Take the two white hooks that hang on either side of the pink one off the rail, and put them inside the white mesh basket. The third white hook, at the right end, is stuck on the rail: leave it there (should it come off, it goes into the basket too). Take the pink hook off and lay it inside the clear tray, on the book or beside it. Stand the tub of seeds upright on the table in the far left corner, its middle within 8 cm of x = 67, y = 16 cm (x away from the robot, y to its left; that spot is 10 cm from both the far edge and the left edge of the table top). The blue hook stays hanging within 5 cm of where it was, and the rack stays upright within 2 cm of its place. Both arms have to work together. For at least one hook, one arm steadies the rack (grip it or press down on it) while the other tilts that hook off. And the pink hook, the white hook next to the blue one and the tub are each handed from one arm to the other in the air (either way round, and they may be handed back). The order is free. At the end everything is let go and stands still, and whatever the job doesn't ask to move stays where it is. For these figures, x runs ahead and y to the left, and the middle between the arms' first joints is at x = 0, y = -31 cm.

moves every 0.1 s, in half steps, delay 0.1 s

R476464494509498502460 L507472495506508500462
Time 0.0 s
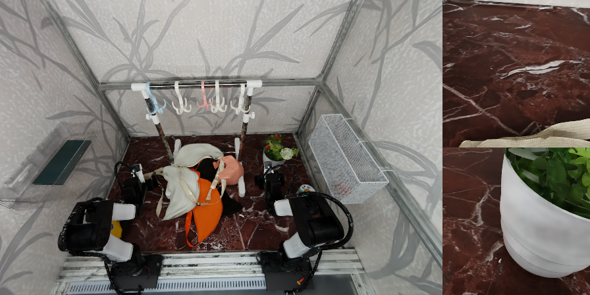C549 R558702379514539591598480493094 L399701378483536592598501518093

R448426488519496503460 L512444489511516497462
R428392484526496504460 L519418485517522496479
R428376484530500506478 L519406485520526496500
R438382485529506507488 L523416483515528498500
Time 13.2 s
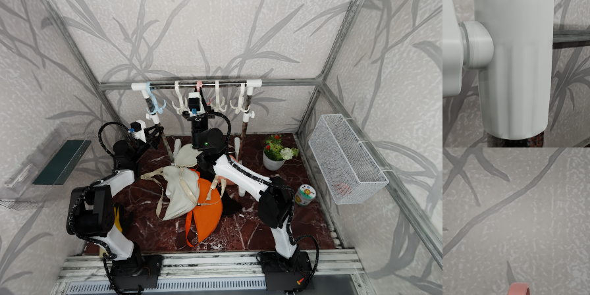C549 R480583388498439579600498501010 L430641405556480581582499443023

R507488493
hold
R495506506
R495506506
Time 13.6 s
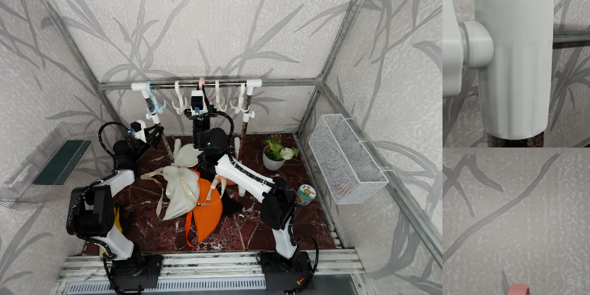C549 R482580386500438578600500501010 L430641405555480581582499443023

R495508506
R495506506
R495506506
R495506506
R496506504
R496506504
R496504504
R495510479492488490492 L500500500497500500526
R495516452485474484492 L500500500497500500526
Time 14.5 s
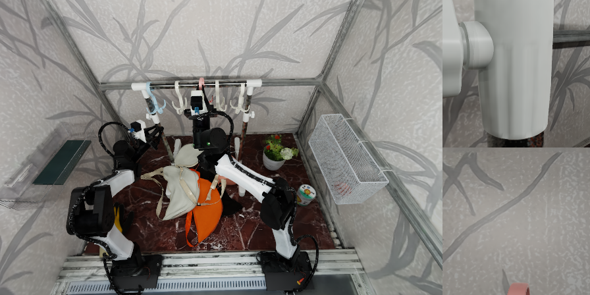C549 R482581387499439579600499501010 L430641405555480581583499444024

R498520431482462478492 L500500500499502501522
R507500412484454482492 L511498494501508501500
R510496423487456488492 L497502468503510503500
R502516445485460487492 L480506441503510503500
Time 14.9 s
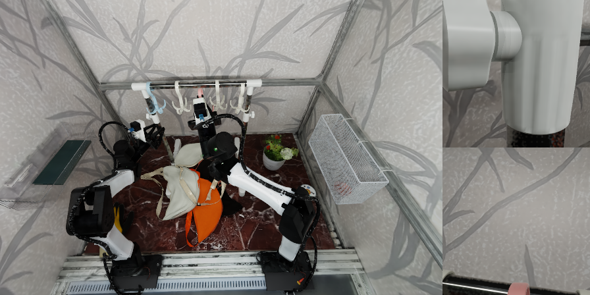C549 R482585378480448583598489516010 L429642406552482583585497447047

R488542465482462484492 L465508425503508503500
R485566475479460478492 L473498414506514505500
R493572475478458477492 L495492407506522508500
R503548476482466484492 L511492426503524508500
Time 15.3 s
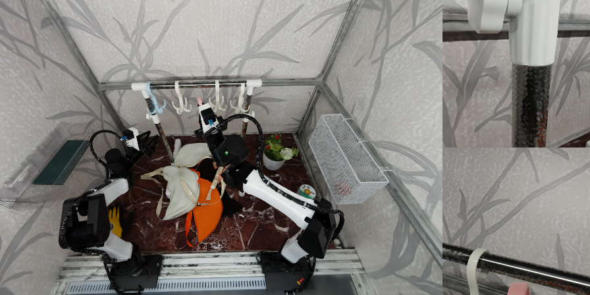C549 R482590371461458582592482535010 L422645395552484584585497447048

R510536471485468487492 L536490433499530513500
R507536469487464488492 L556494438494536516500
R506542473485468487492 L560506443488534516500
R507546471482466487492 L568512440485538519500
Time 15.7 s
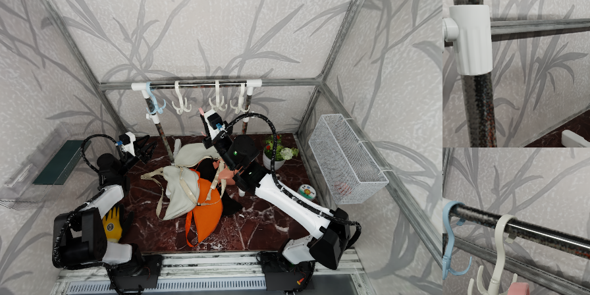C549 R484596368445469578584478550010 L426641385562486577578503438048

R505546467482464487492 L575518438483540519500
R507544469484468488492 L571518443483538519500
R508544467484466488492 L572508441484540521500
R507546463484464485492 L572500438485540522500
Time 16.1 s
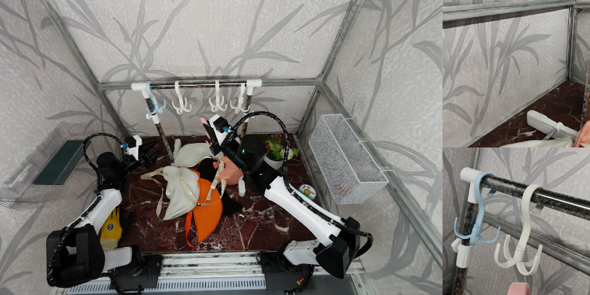C549 R486603364432481571574477564010 L435642376573496568568504427048

R507544466485466487492 L567498442488538519500
R507546463484466485492 L569500436485538519500
R507548460484464485492 L570504434484540521500
R508544464482466487492 L565502437484538518500
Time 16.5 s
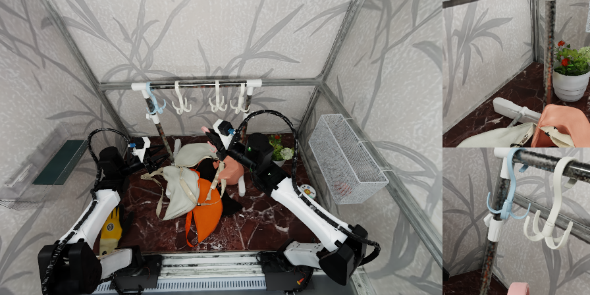C549 R487609361421492561561477576010 L445641368582507556556507417048

R510546463482466487492 L566500433487538518500
R509548460484464485492 L567502429484540518500
R509542460485466487492 L562500432485538516500
R511542458485466487492 L563496430485538516500
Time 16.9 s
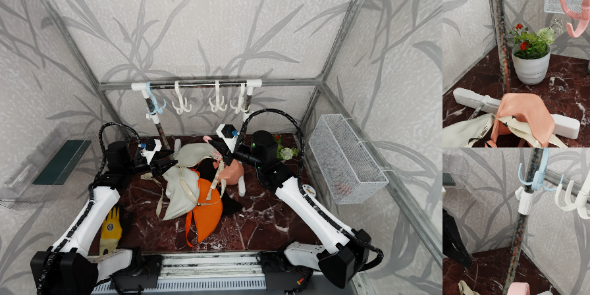C549 R489616358413504549548481586010 L455640359589519541541507409048

R511542456487464485492 L563502430484538518500
R511536458488466486492 L559506438482536516500
R511534458489464485492 L559508440481534518500
R509532460489464485492 L557510441481532518500
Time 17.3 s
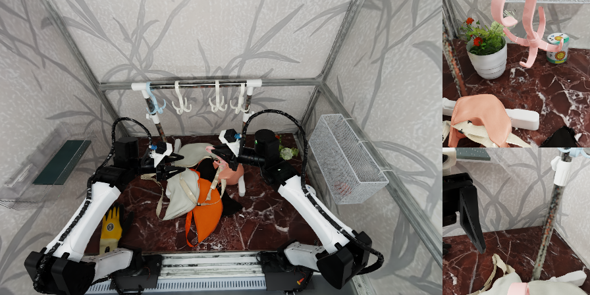C549 R491624353407515535533487594010 L465638349593529524524506403048

R508532464491466486492 L557508443482532516500
R508542464487464485492 L534508463486522512500
R510546466487464485492 L515508484489512506500
R511540467487466485492 L505508494490506502500
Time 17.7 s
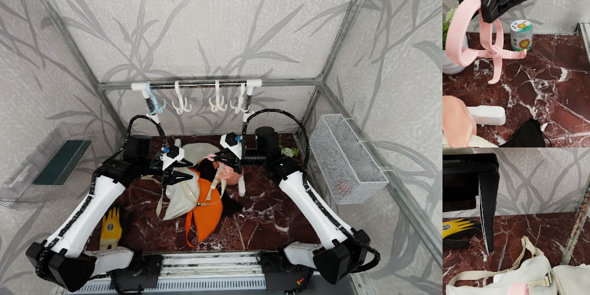C549 R493629349405524519518492598010 L473638341592538510510502401048

R509528473491474492492 L504502498493504499500
R507522471493478493492 L507498501496504499500
R507520474494480495492 L507496501497506497500
R508516480494482495492 L507494501497504497500
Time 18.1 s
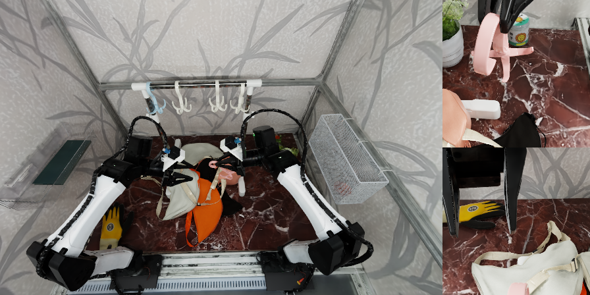C549 R494634346405531507506497600010 L473640341591540509510500401048

R508516483493482496492 L503494500
R508516483493482496492 L504494496
R508516483493484496492 L503494494
R508514483494484497492 L503494497
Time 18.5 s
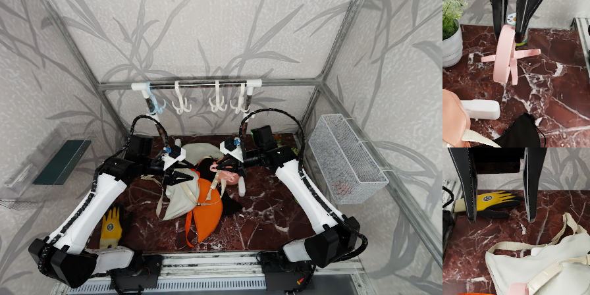C549 R495637344406535499499500600010 L473640341591540508509499400048

R506508484496488499492 L501496499
R504502490497492503492
R502498491499494504492
R503496494499496504492
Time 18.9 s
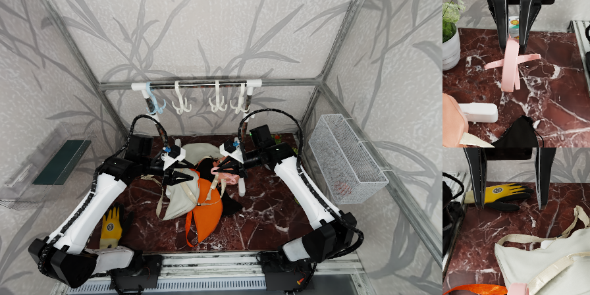C549 R495639343407537495495502600010 L473639341592539507508499400048

R501496496499496504492
R501494496497496506492
R500496497
R501496499
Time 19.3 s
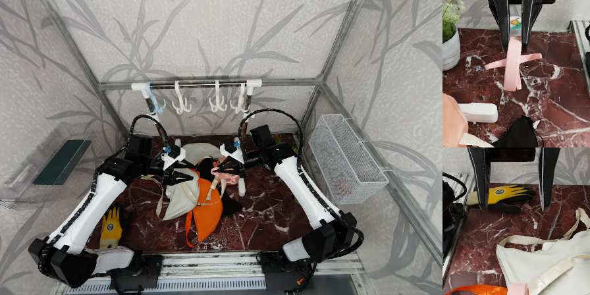C549 R496638342407536494494502600010 L473639341592539507508499400048

hold
hold
hold
R499504501
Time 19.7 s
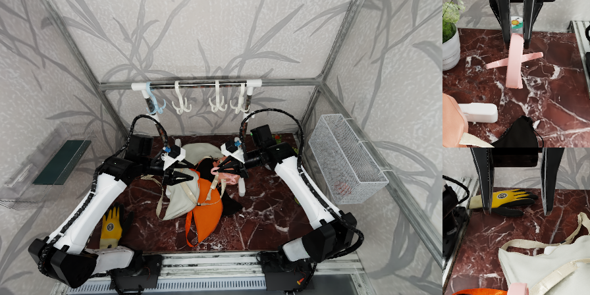C549 R496637342406535492493502600010 L473639341592539507508499400048

R499504501
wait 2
L529498504506504500500
L553494507510508501500
L554496509511508502500
L550494516513502504500
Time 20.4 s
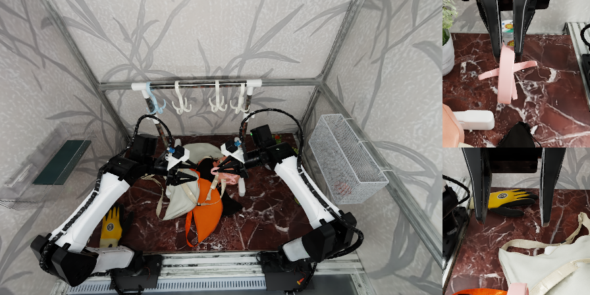C549 R496638342406535492493502600010 L478639340592538503504500400048

L542488519514498502500
L539486519514498502500
L528488517510498501500
L522494517509496502500
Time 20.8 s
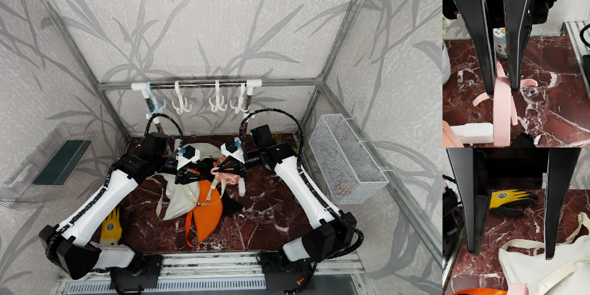C549 R496638342406535492493502600010 L485639341592539502500504400048

L519498515507496501500
L522498512507496501500
L516498512506496500500
L515500513504494501500
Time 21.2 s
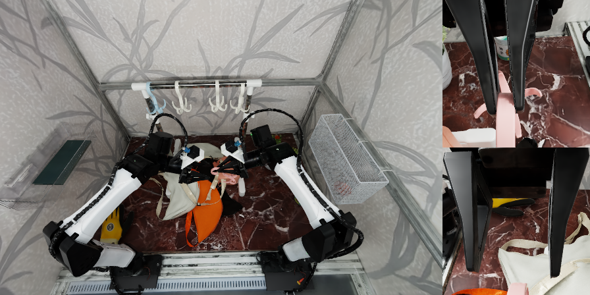C549 R496638342406534492493502600010 L489639341592539502500505400048

L516502512504494501500
L517508510
L517508510
L511508512
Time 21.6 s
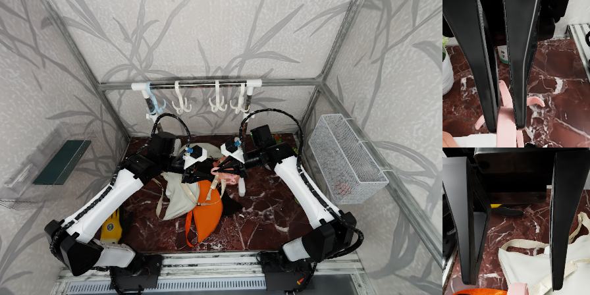C549 R496638342406535492493502600010 L491639341592538503500507400048

L506510511
L502510510
L500510508
L500510508
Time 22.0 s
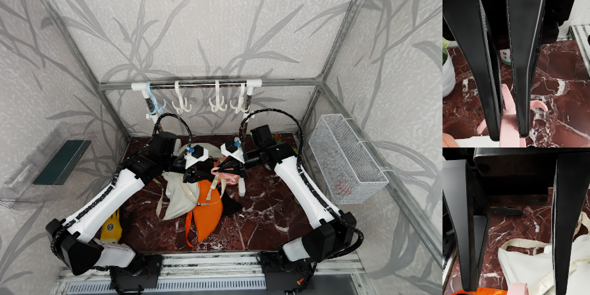C549 R496638342407535493493502600010 L492639342592538503501507400048

L502510507
L502510507
L502508504
L500506503
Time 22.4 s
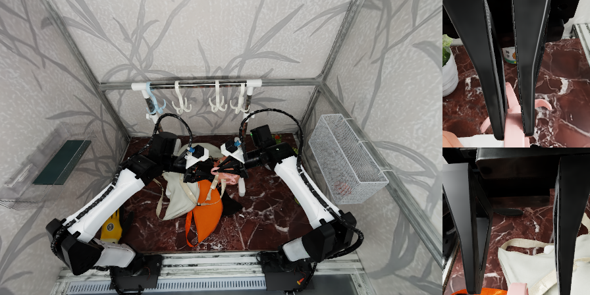C549 R496638342407535493493502600010 L492639343592539505502508400048

hold
hold
hold
hold
L500500500500502500460
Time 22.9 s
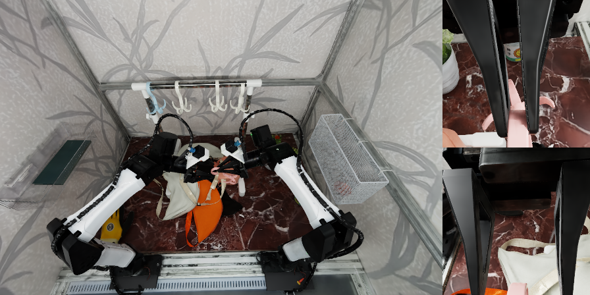C549 R496638342407535493493502600009 L492640343592539505503507400048

L500498500500502500460
L501498499500502500472
L500498500500500500491
L500498500500500500492
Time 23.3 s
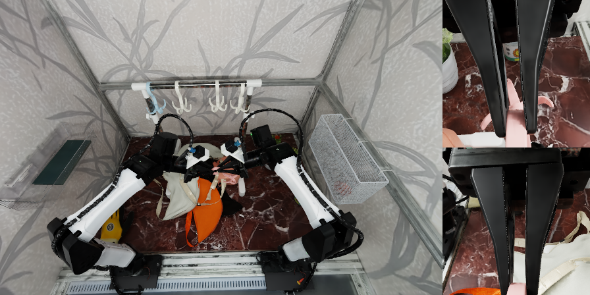C549 R496638342407535493493502600009 L492640343592540505502507400009

L500498500500500500492
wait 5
R501500499500500500526
R501500499500500500526
R501498499500500500519
L499494499
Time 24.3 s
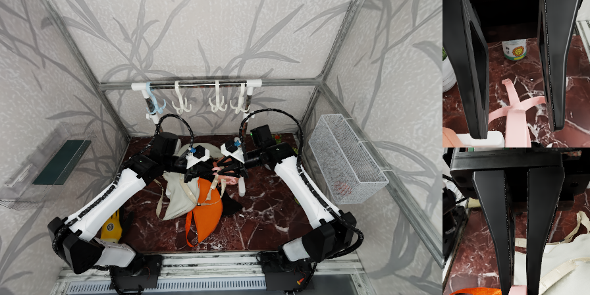C549 R496638342407535493493502600034 L492641343592540505502506400009

L499492499
L499494499
L499496499
hold
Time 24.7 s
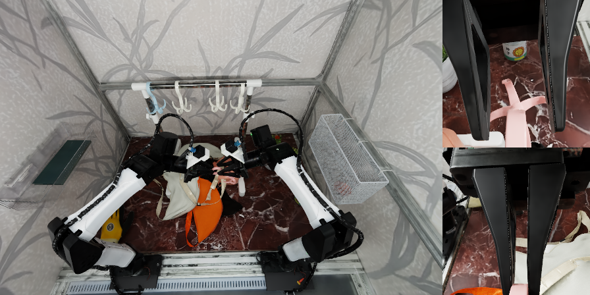C549 R496638342407535493493502600034 L492640343592540505502507400009

R518478501 L471496496
R536458503 L443496494
R543440509503504503500 L419490491501496499492
R540438507504506504500 L405484489501492496492
R525462496 L431490481
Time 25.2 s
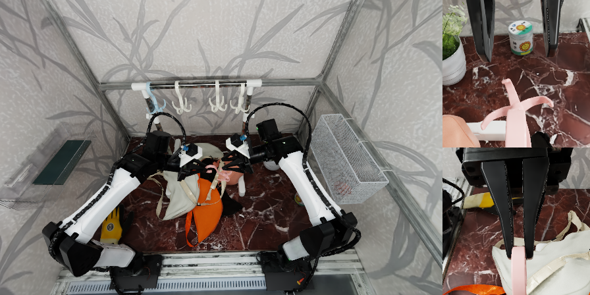C549 R501632345406535496496500600034 L484639345591540509507508401009

R513470504499512504500 L437488486497490494492
R502474515502522507500 L437486495494484495492
R499472518503526508500 L438486500494480495492
R498462526510532509500 L434476502495474493492
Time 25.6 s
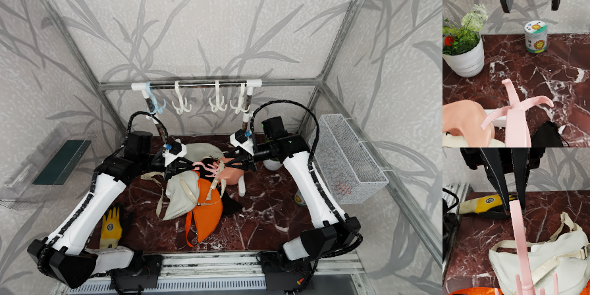C549 R503629345406534501502502600034 L473635346591538518516510402009

R495454536515538511500 L434474502494472492492
R493462537513536509500 L438480506491472492492
R491460540513538509500 L435478509491470492492
R491456546515542511500 L433476512490468491492
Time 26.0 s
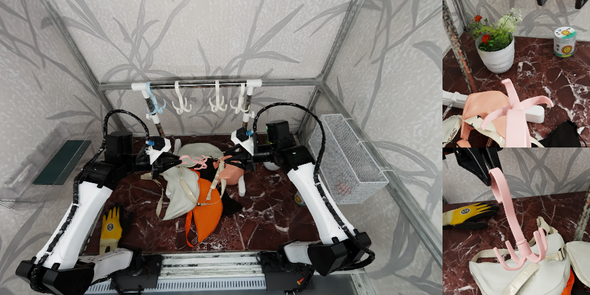C549 R502626348406531516517500598034 L462629348588534532531510405009

R494458543516540509500 L437478513491470492492
R496454543517542510500 L434470510494468492492
R498450544519544512500 L430462509494466492492
R499454540516542512500 L434464507497468492492
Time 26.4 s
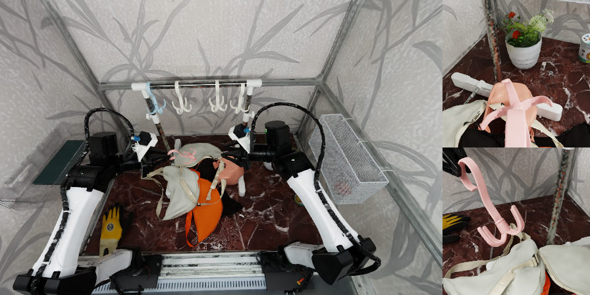C549 R500623352410528533533497594034 L452625351583532546547506412009

R501450541518544513500 L430464506498466493492
R502448545518546513500 L427470504495464493492
R503450541518542513500 L431472505497466494492
R506446541519544515500 L427474504497466494492
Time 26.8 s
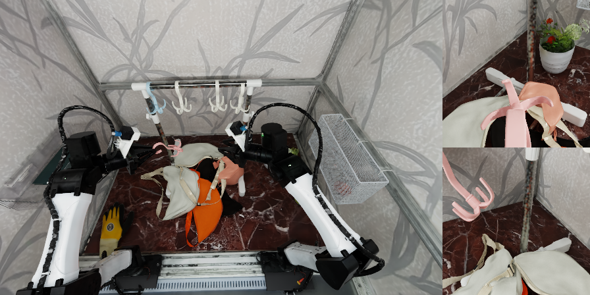C549 R498621356416525548548495587034 L440619353574530560562504422009

R508444542519548515500 L424476501497464494492
R509444538519544515500 L426478501497466494492
R512442538518546516500 L425478497497468494492
R513440542519548517500 L422480494500466494492
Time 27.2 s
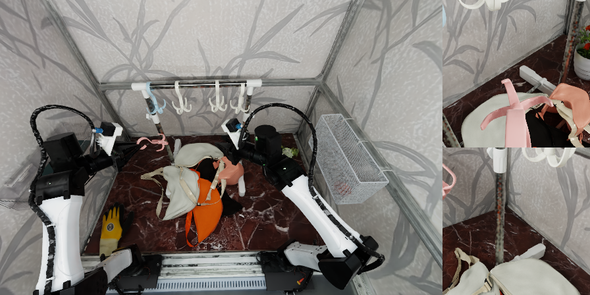C549 R497618360424521562562492578034 L428615354562528573575502434009

R512442540518544516500 L426482492500468494492
R511442542519546517500 L427486488500470494492
R512440546519548517500 L426482487500470494492
R512436540519546517500 L427482485500472494492
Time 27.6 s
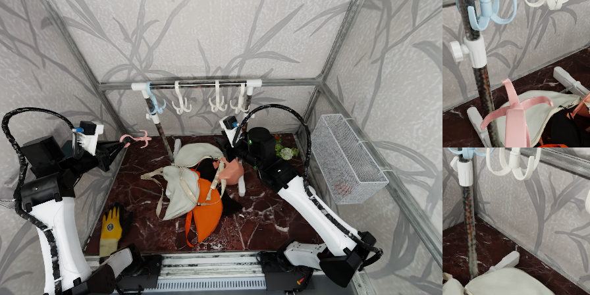C549 R496616364436517575575490566034 L414612354547527584587501450009

R513428539521546519500 L428484484500472494492
R517424537522548520500 L426490484500472494492
R517424535521546522500 L423494487498472496492
R517428535521546522500 L420498487498472496492
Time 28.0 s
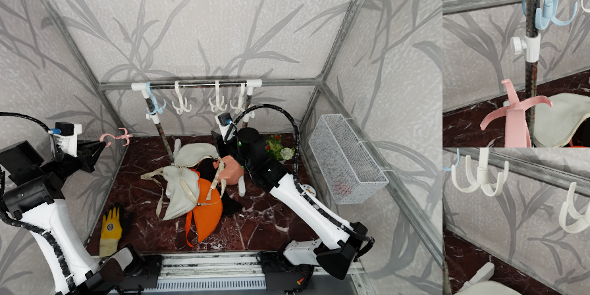C549 R494613369450512585585489552034 L400609351531526591595502468009

R519428533521546522500 L419498486498472496492
R517428532521546522500 L418498483498472496492
R518428530520546523500 L417496481500472497492
R520430529520546523500 L417496481501474499492
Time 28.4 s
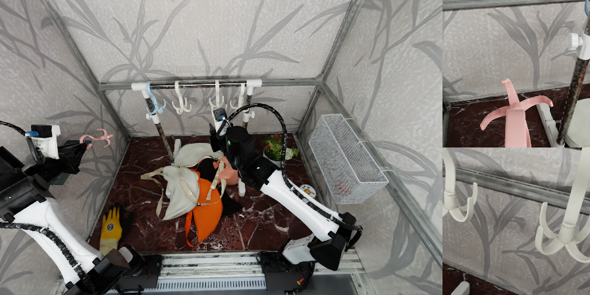C549 R493609374465506593593489536034 L386608349514527595599500486009

R521432524520546523500 L417498481501474499492
R521436524518544522500 L417496481501472499492
R521438522519544520500 L414494482503472500492
R522440520518542519500 L416490483503472503492
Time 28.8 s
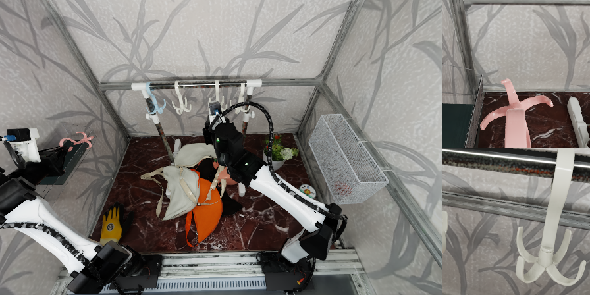C549 R492604378482500598598492518034 L372608345499527596600498502009

R520448510515534516500 L434492489503478503492
R521456503513524515500 L441492490503480503492
R521462498511516512500 L447492490503480503492
R518466495511512512500 L447492490503480503492
